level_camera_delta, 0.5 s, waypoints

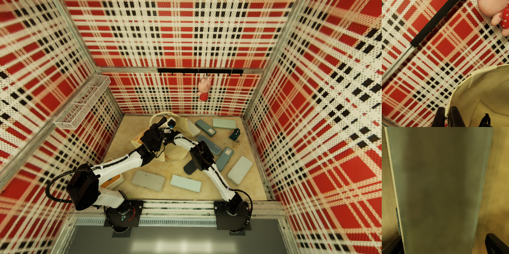R -234 842 597, -60 66 44, -52 -75 41, 77. L -149 557 520, 14 -8 99, 70 71 -4, 5. Camera 895, 1 77 64, 100 -1 0

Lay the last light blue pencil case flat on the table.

R488494513507510512501 L509508498497504500495
